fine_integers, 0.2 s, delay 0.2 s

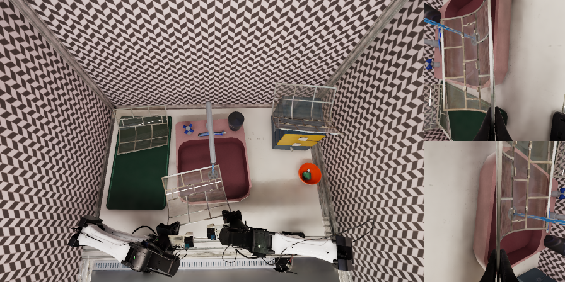R 121 -25 172, 53 40 -75, 76 15 63, 2. L 80 174 177, 59 -40 -70, -79 -11 -60, 2. Camera 89 27 1150, 35 0 -94, -1 -100 0
12069,-2505,17189,16361,22189,10055,161,8032,17415,17730,-19261,19769,-11279,194

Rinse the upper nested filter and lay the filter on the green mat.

13112,-5759,17526,16840,21428,10406,0,10318,14126,18474,-18780,20209,-11567,0
